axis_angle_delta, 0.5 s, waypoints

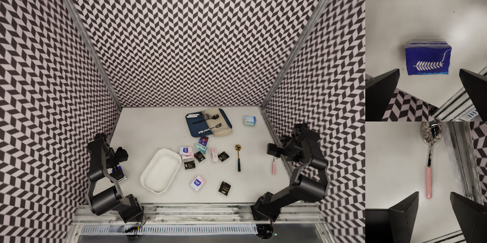R 241 -469 107, 3 -10 -100, -36 -93 8, 41. L 194 433 93, -5 7 -100, -83 -55 0, 79. Camera -110 67 878, 63 0 -78, -1 -100 -1

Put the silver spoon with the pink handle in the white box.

right position: 1.0 -0.4 -6.8; rotation: 0.27 0.96 0.00 3.4; gripper: 3.8
left position: 0.0 0.0 0.0; rotation: -0.48 0.86 -0.19 0.1; gripper: 7.9
